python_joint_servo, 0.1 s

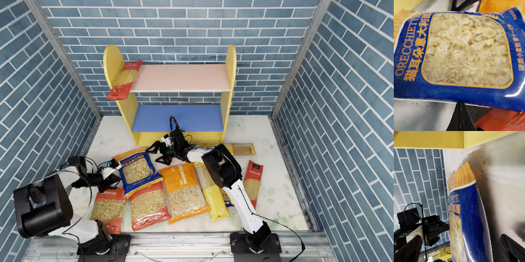R joints 38 139 93 14 -47 66, 390 158 67, 1 93 -36, -2 -36 -93, 92. L joints 26 88 41 -37 42 77, 265 310 55, 36 -57 -74, -82 -57 5, 0. Camera -123 -65 881, 64 -1 -77, -1 -100 0
right.servo_j([0.670, 2.425, 1.631, 0.242, -0.817, 1.152])
right.gripper.move(0.092)
left.servo_j([0.453, 1.532, 0.711, -0.641, 0.737, 1.349])
left.gripper.move(0.000)

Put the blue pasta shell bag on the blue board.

right.servo_j([0.668, 2.435, 1.632, 0.252, -0.823, 1.155])
